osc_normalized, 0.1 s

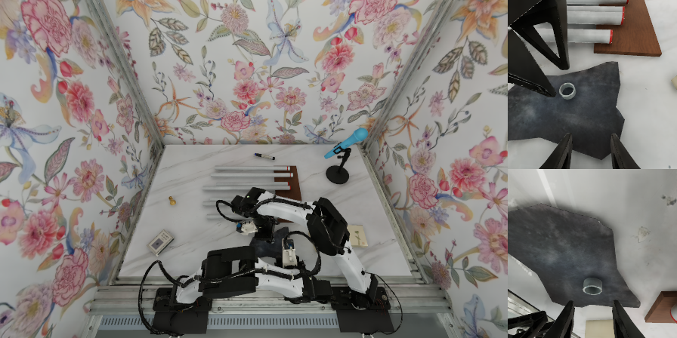R 211 -4 42, -9 -29 -95, 99 -16 -4, 36. L 139 -53 39, 81 7 -59, 8 -100 -1, 37. Camera -133 63 887, 63 0 -77, -1 -100 0

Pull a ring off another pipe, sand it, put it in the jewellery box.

[0.000, 0.000, 0.000, 0.000, 0.000, 0.000, 0.23, 0.000, 0.000, 0.000, 0.000, 0.000, 0.000, 0.21]
